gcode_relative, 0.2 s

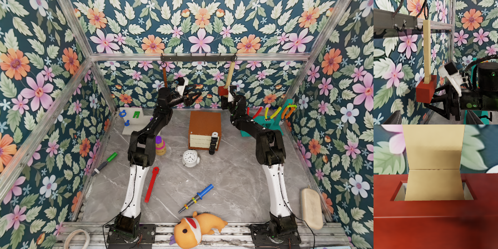R 706 -169 162, 97 21 -14, 20 -98 -2, 46. L 610 19 289, 40 -90 16, -91 -41 -1, 60. Camera -119 66 889, 64 1 -77, 0 -100 -1

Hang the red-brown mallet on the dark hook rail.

T1 G91 G1 X-0.6 Y0.7 Z5.2 A0.1 B-0.6 C0.1 S0.0
T2 G91 G1 X0.0 Y0.0 Z0.0 A0.0 B0.0 C0.0 S60.2
